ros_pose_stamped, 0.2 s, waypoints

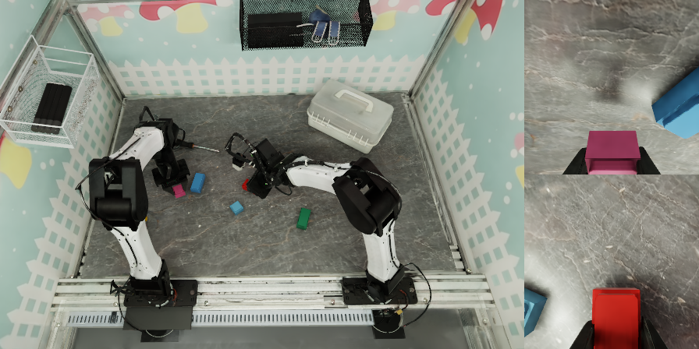R 325 47 33, 22 45 -86, 86 -51 -4, 31. L 306 284 54, -18 -5 -98, 40 -92 -3, 30. Camera -165 4 948, 50 1 -86, -1 -100 -2
right_pose: {position: {x: 0.3251, y: 0.0475, z: 0.0330}, orientation: {x: -0.841, y: -0.473, z: -0.217, w: 0.148}}
right_gripper: {position: 0.0308}
left_pose: {position: {x: 0.3060, y: 0.2836, z: 0.0543}, orientation: {x: 0.974, y: 0.206, z: -0.091, w: 0.005}}
left_gripper: {position: 0.0304}

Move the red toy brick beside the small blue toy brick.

right_pose: {position: {x: 0.3417, y: 0.0847, z: 0.0518}, orientation: {x: -0.877, y: -0.381, z: -0.269, w: 0.116}}
right_gripper: {position: 0.0000}
left_pose: {position: {x: 0.3142, y: 0.3000, z: 0.0695}, orientation: {x: 0.955, y: 0.289, z: -0.073, w: 0.017}}
left_gripper: {position: 0.0000}
